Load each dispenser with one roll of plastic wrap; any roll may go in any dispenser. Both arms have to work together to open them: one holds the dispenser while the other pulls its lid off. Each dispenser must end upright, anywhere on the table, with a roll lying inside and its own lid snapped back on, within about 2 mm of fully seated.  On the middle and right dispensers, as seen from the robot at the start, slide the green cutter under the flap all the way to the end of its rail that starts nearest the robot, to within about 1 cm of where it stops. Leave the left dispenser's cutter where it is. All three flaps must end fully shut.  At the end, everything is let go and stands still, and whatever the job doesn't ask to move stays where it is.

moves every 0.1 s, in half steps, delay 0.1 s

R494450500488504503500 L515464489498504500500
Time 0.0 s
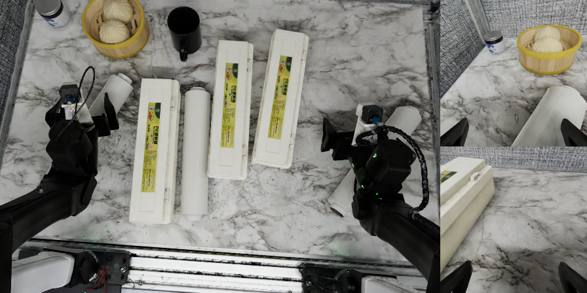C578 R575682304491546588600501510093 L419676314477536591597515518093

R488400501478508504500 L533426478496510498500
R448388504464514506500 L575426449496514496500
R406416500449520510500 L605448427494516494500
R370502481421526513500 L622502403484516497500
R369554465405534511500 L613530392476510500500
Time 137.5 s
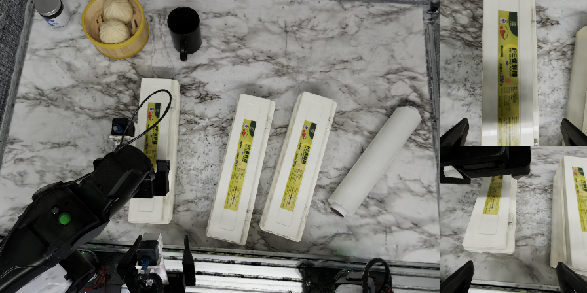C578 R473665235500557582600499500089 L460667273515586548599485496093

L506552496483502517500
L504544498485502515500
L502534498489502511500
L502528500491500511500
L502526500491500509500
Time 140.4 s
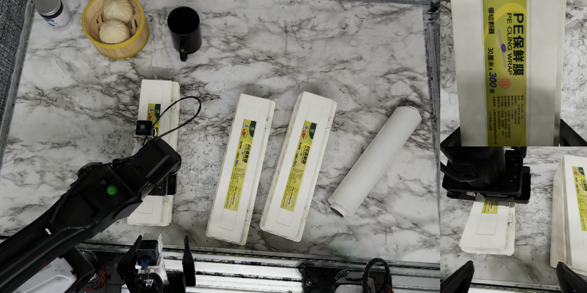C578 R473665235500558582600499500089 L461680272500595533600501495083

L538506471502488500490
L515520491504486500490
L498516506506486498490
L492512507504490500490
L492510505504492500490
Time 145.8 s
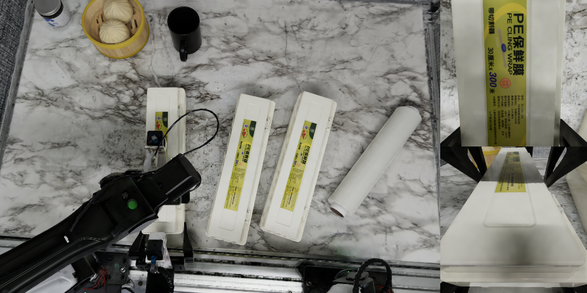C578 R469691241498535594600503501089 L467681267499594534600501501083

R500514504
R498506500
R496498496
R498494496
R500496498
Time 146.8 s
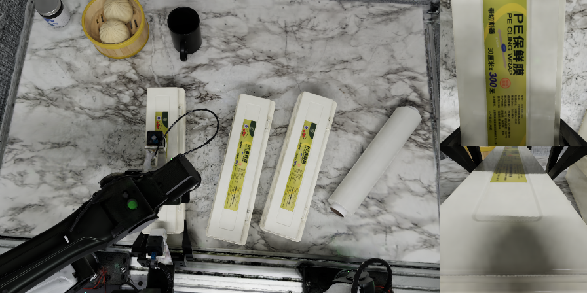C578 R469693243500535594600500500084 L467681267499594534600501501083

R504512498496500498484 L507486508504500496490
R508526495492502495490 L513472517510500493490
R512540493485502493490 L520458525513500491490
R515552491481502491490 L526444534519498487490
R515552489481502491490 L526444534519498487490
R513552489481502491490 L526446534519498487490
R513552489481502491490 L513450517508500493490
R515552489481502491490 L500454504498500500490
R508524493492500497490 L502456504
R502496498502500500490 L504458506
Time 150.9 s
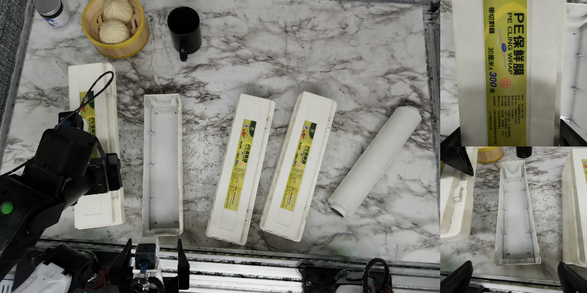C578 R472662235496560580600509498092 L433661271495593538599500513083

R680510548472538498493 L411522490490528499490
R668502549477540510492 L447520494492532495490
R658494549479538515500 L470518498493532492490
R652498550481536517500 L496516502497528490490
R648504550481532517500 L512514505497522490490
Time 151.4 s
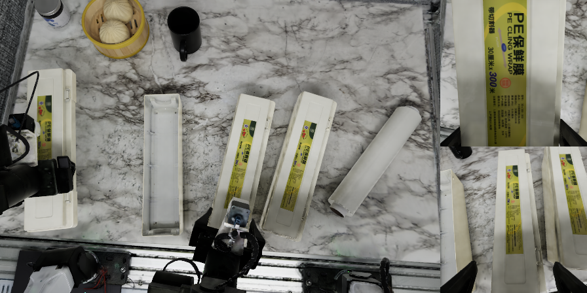C578 R510661247516570569596506471082 L412662270493594534599504509083

R646512550483524513500 L522512504499516490490
R642516550485516509500 L520510505499510490490
R638518553486510507500 L520510505499508490490
R632518555488504507500 L518510505499506490490
R628518559488500507500 L516510505499506490490
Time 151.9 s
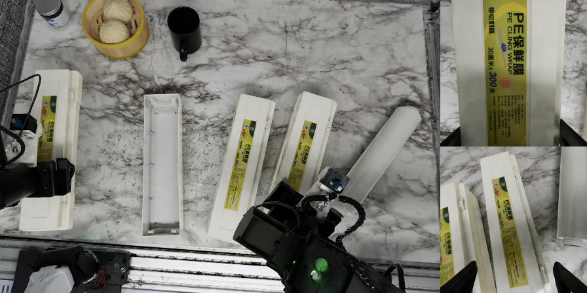C578 R542661258525576560586512450082 L412662270495594533600504503083

R623518564488496507500 L510508503500502494490
R619516570488492507500 L506504504
R614516576490488507500 L502500502
R612514582493484509500
R610512589497482510500
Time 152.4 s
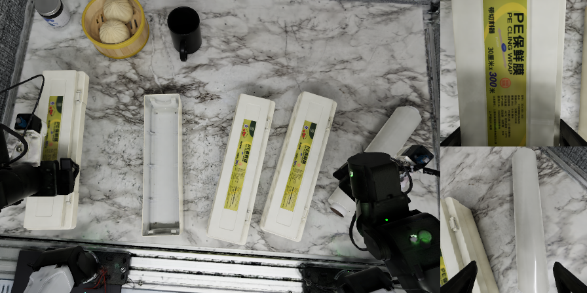C578 R581664268534582547573509432082 L414664270500594533600500501083

R571526577501478510500
R533530570509474507500
R498520564515474507500
R495524550512480505500
R495516538510486505500
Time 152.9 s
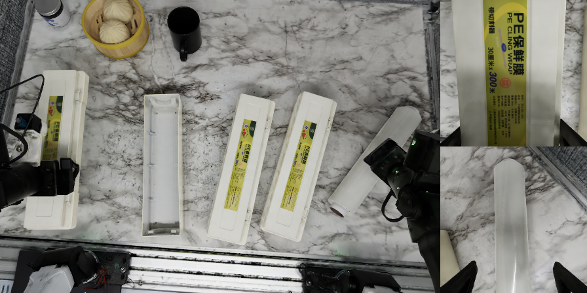C578 R596672275530585543574508434082 L414664270500594533600500501083

R492506533510490505500
R490498529510492505500
R490498525508492503500
R492498523506492504500
R491500521506494504500
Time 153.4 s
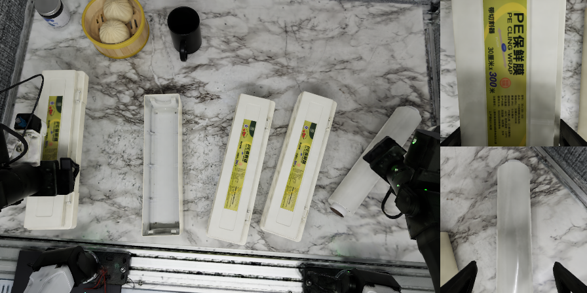C578 R596673277528584546576509436082 L414664270500594533600500501083

R491500517504494504500
R495498512504496504500
R496498506
R498498504
hold
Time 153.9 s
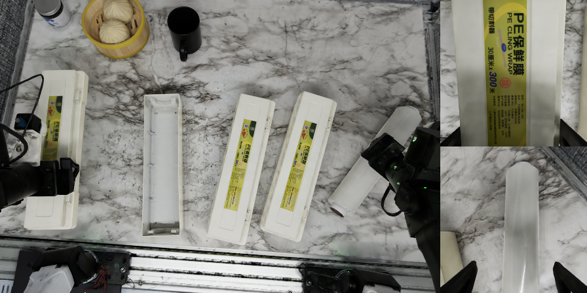C578 R595673280525584549578513438082 L414664270500594533600500501083

hold
hold
R504518498492502501493
R506536498484502501493
R506556498476502504500
R504564498474502504500
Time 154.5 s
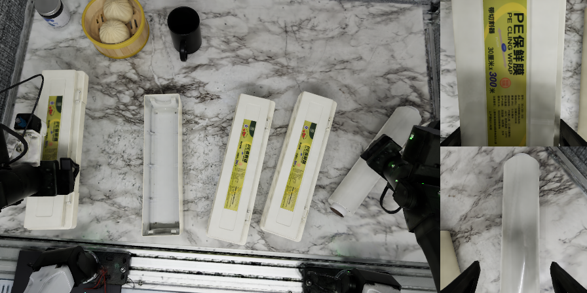C578 R595677279524587544578510438076 L414664270500594533600500501083

R504554502476502504500
R504544506480502503500
R505530510486502501500
R505522510490502501500
R505514508494502500500
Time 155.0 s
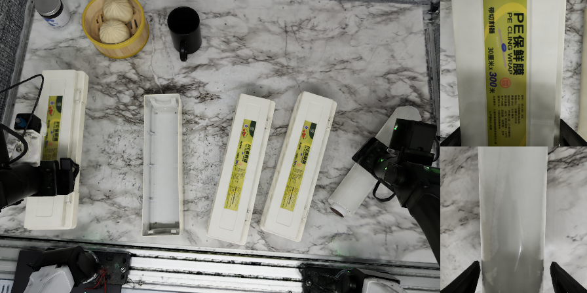C578 R595690278521594527577501436076 L414664270500594533600500501083

R505506508496502500500
R505498508498502500469
R503494508500502500469
R504462506500502498483
R504432506500502498482
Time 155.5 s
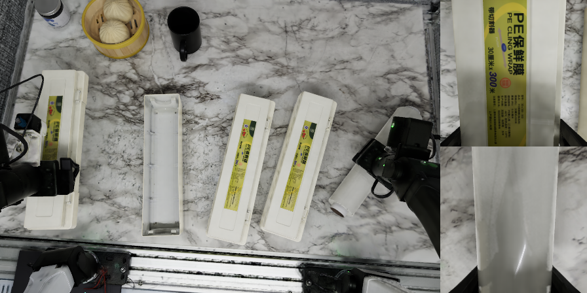C578 R595692278520595525577500436063 L414664270500594533600500501083

R504382506500502498482
R505340510
R507316514512502495490
R507316510512500493490
R506354496506500494490
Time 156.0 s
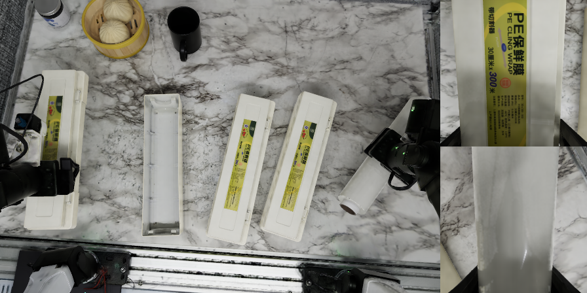C578 R595677280519596522577499436063 L414664270500594533600500501083

R505388486
R505428482
R505448486
R508460493506502494490
R510460501510502493490
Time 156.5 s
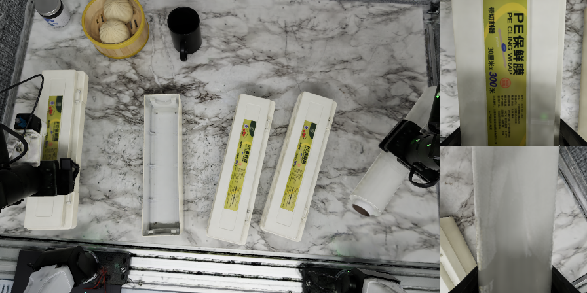C578 R594661279518596520577499436063 L414664270500594533600500501083

R511458509514502493490
R511456511513502491490
R511458511514502493490
R511466509512502493490
R506480504508502493490
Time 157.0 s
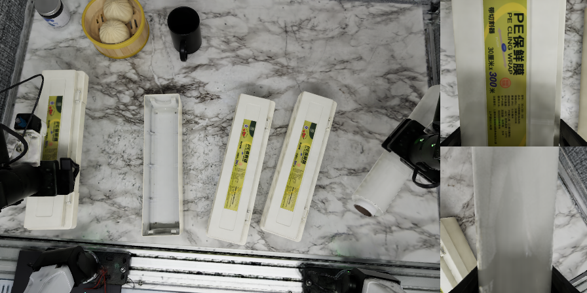C578 R595658279519596522577500436063 L414664270500594533600500501083

R506494500
hold
R500504502
R498504502
R498504502
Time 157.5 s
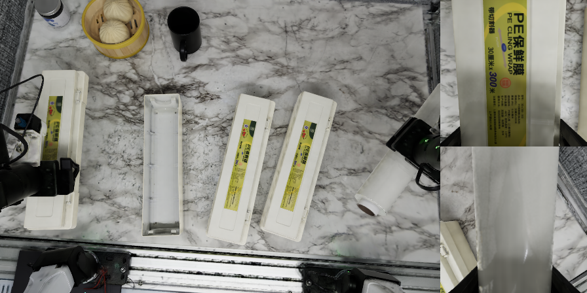C578 R596656279522594525576499436063 L414664270500594533600500501083

R440504502502490502490
R382504502504482502490
R332504500504474504490
R317506491504474506490
R330512484502482504490
R344512483502488502490
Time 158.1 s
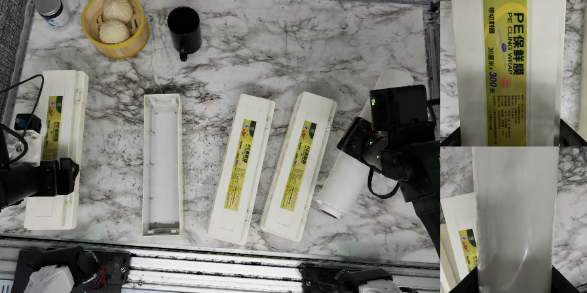C578 R568654281515593533588502453063 L414664270500594533600500501083

R347512489504490500490
R346510499504490498490
R342504505506490498490
R340500507508488499490
R342500505510488497490
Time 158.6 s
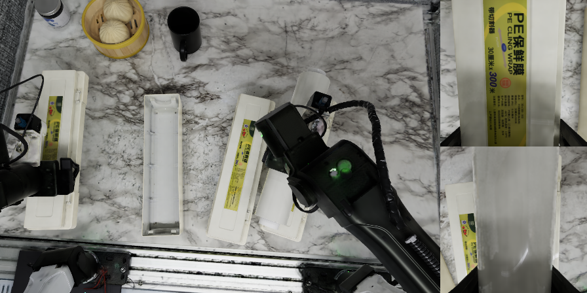C578 R533656279507593537595505469063 L414664270500594533600500501083

R344502503510486497490
R344504503510486495490
R344506503508484493490
R346506503508482493490
R348508502510480493490
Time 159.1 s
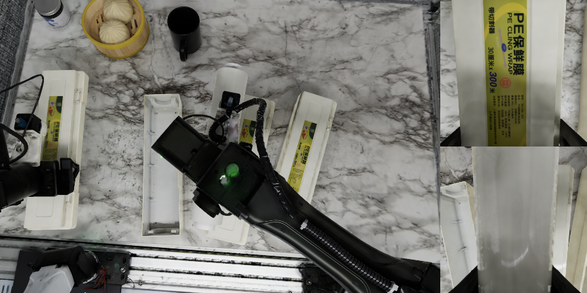C578 R497655280499591542599509485063 L414664270500594533600500501083

R358512500509480491490
R363516497509482491490
R414538498510488493490
R464560496510494497490
R506564498508498495490
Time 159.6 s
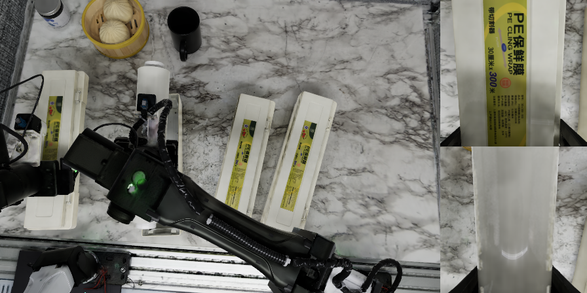C578 R465659280489588546599513499063 L414664270500594533600500501083

R506544506510500501490
R493490517515500511490
R485456519517500517490
R489444517515500515490
R499450512513500509490
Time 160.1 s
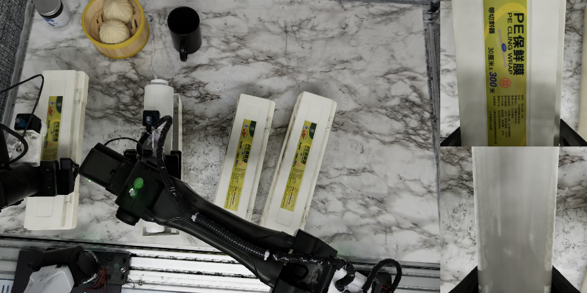C578 R466672278492589545600509500063 L414664270500594533600500501083

R505460508510500505490
R507466508510500503490
R507468508508500503490
R504478506506500504490
R502492504
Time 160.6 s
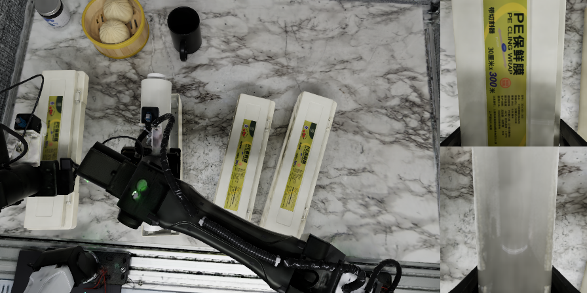C578 R466666279489587548599512501063 L414664270500594533600500501083

R502508502
R500514500
R500512500
R498508500
R498508500
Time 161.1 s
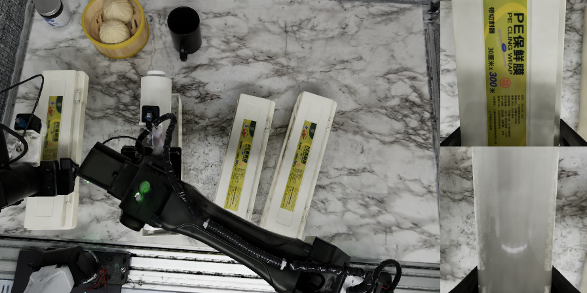C578 R466665280488586549599513501063 L414664270500594533600500501083

R509530509498502494490
R517552517495502488490
R517570515493502486490
R513582511491502483490
R499580492491498485490
R490574477491494485490
R490558467493494486490
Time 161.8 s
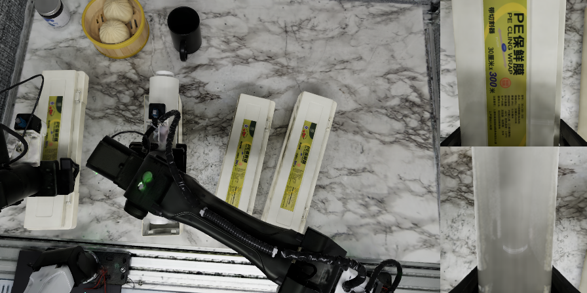C578 R469671282493587548600509499063 L414664270500594533600500501083

R489544461493492486490
R491542459493492486490
R497546462491492487490
R506556474489496483490
R515564481487498481490
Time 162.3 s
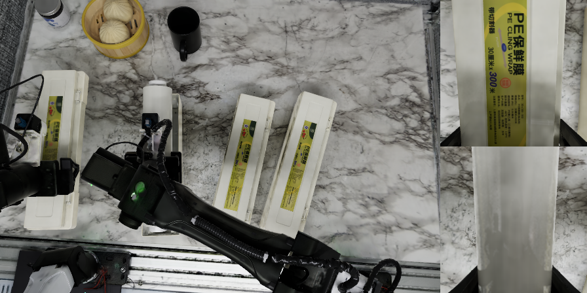C578 R466674278493588547600507503063 L414664270500594533600500501083

R513570485483500481490
R513570485481500481490
R509556483483498485514
R505538482485498489506
R505522484487498493500
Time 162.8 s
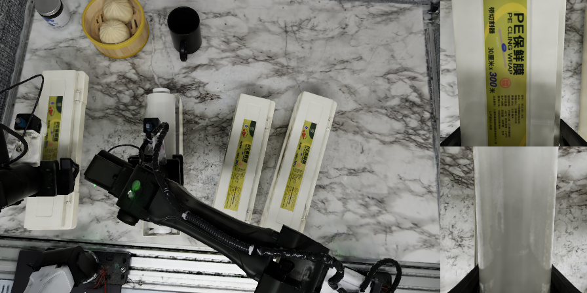C578 R467680277498590544600501503068 L414664270500594533600500501083

R511528479485498489500
R514506477483498489494
R514478477483498489494
R524444476483498487500
R544428471483498483500
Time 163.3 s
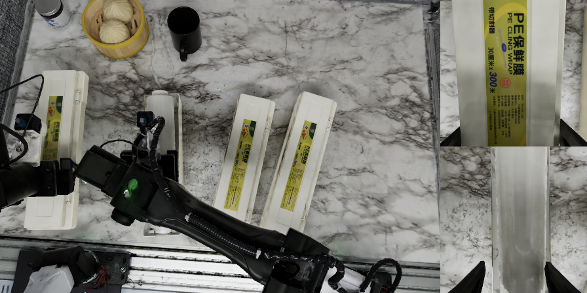C578 R464671279493588547600506503064 L414664270500594533600500501083

R604468467480498477508
R656512463478498471508
R692542465478500473512 L553504490
R679540476483500485507 L607506481
R661542479485496493511 L644510470500496498490
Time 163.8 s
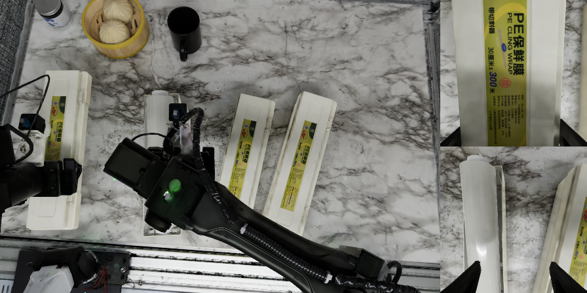C578 R487659277499589546600501501076 L419664270500594533600501497083

R651546478486494495508 L638510466500480498490
R629548475484492495512 L573518481500468500490
R610548474482490495508 L516524497500464502490
R574548471480488495500 L477516510502464504490
R554554468476486494500 L481508511504476504490
